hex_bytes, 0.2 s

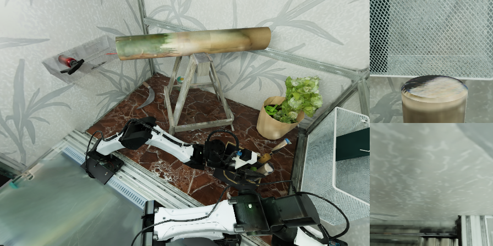R 329 550 20, 75 58 -30, -46 14 -88, 46. L 277 564 229, 96 -8 -28, -28 8 -96, 34. Camera 782, 0 78 62, 100 0 0

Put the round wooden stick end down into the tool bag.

8008008008008008007F08147FE80180380F8036D2
